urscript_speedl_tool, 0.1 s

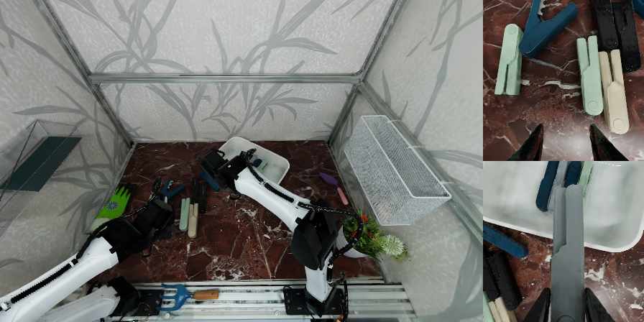R -13 626 401, 12 87 49, 93 7 -35, 31. L -279 691 273, -7 84 54, 100 4 5, 46. Camera 795, 0 77 64, 100 0 0

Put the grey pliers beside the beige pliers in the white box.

speedl(in_tool([0.174, 0.138, 0.158, -0.10, 0.05, 0.44]), a=5) # right
rq_move(199) # right
speedl(in_tool([-0.024, 0.122, 0.014, -0.04, 0.09, -0.02]), a=5) # left
rq_move(133) # left
